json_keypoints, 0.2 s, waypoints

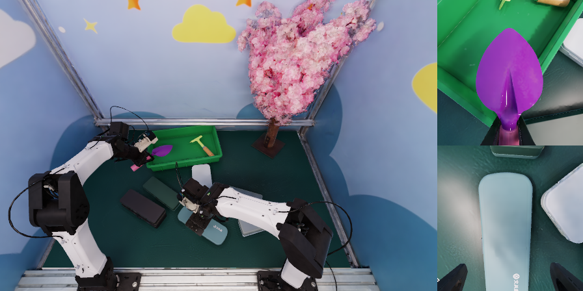R 205 -4 74, 13 20 -97, 85 -53 0, 91. L 459 240 115, 39 -41 -82, -70 -72 3, 17. Camera -58 -57 808, 65 -2 -76, -1 -100 1
{"right": {"points": [189.5, -28.8, 190.5, 157.7, 24.7, 73.9, 251.9, -33.5, 74.1]}, "left": {"points": [412.7, 289.1, 214.3, 446.5, 226.3, 116.0, 472.4, 252.9, 114.9]}}

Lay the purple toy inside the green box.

{"right": {"points": [189.4, -28.8, 190.5, 157.2, 24.9, 73.8, 252.3, -33.8, 74.0]}, "left": {"points": [444.3, 256.9, 212.5, 472.9, 192.3, 115.0, 488.9, 204.3, 113.8]}}
